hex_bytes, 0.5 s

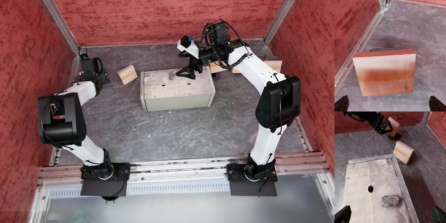R 46 613 536, -86 50 11, 13 0 99, 94. L -372 736 562, -41 65 64, 89 12 44, 95. Camera 845, -1 89 46, 100 1 0

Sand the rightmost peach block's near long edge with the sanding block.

8008008008008008000008058057FB7F8816810000
